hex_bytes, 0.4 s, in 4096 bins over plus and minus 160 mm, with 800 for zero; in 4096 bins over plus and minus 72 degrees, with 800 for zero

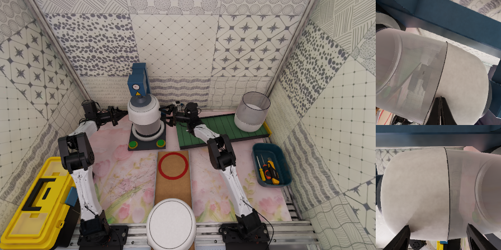R -140 721 666, -99 -1 17, -1 100 -1, 74. L -340 720 676, 92 6 39, -8 -94 34, 3. Camera 889, 1 77 63, 100 -1 0

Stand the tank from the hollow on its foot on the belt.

70677F7598297E27BB32A6CE7BB8947FC7D881FFA6
